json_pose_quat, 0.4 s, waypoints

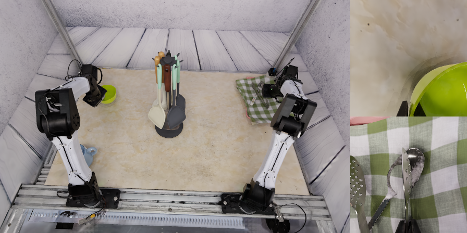R 573 -497 29, 56 2 -83, 3 -100 -1, 2. L 468 394 39, 35 16 -92, 84 -49 23, 5. Camera -142 -11 825, 56 1 -83, 3 -100 2
{"right": {"position": [0.573, -0.497, 0.029], "rotation": [0.008, -0.956, -0.013, -0.292], "gripper": 0.002}, "left": {"position": [0.468, 0.394, 0.039], "rotation": [0.022, 0.840, 0.507, 0.195], "gripper": 0.005}}

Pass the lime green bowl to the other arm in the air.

{"right": {"position": [0.573, -0.492, 0.054], "rotation": [0.007, -0.957, -0.014, -0.288], "gripper": 0.000}, "left": {"position": [0.467, 0.397, 0.066], "rotation": [0.022, 0.840, 0.507, 0.194], "gripper": 0.000}}
